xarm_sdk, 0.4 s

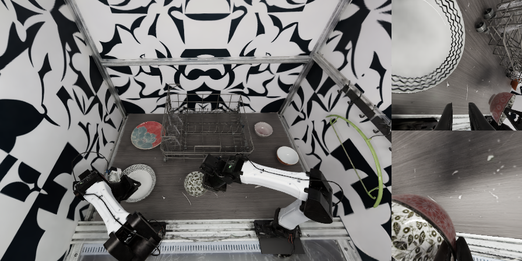R 156 7 129, 8 30 -95, -20 -93 -31, 5. L 156 330 149, 42 -42 -80, 51 -62 60, 18. Camera -120 67 885, 63 -1 -78, -2 -100 0
right.set_servo_cartesian([156.5, 7.4, 128.9, -162.0, -0.9, -12.6])
right.set_gripper_position(47)
left.set_servo_cartesian([155.9, 330.3, 148.6, 143.3, -2.6, 41.4])
left.set_gripper_position(174)

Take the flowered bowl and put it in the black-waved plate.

right.set_servo_cartesian([155.2, 12.4, 123.0, -163.7, 0.0, -10.2])
right.set_gripper_position(0)
left.set_servo_cartesian([183.4, 251.6, 202.4, 141.0, 2.5, 27.5])
left.set_gripper_position(400)
